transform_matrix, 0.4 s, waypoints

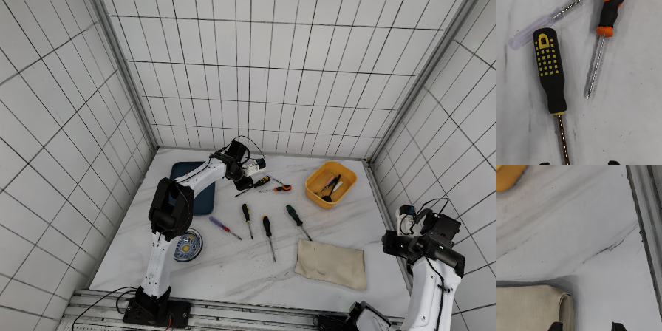R 226 -416 175, 55 -10 -83, -18 -98 -1, 30. L 480 50 93, 30 -43 -85, -89 -45 -8, 35. Camera -107 21 857, 67 4 -74, 8 -100 2
right matrix: 0.813 -0.181 0.553 0.226 -0.153 -0.984 -0.097 -0.416 0.562 -0.006 -0.827 0.175; gripper: 0.030
left matrix: 0.346 -0.889 0.298 0.480 -0.780 -0.450 -0.435 0.050 0.521 -0.082 -0.850 0.093; gripper: 0.035

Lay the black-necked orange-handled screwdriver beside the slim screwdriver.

right matrix: 0.813 -0.181 0.554 0.226 -0.152 -0.984 -0.097 -0.416 0.562 -0.006 -0.827 0.175
left matrix: 0.151 -0.940 0.306 0.487 -0.779 -0.304 -0.549 0.005 0.609 -0.156 -0.778 0.097; gripper: 0.036
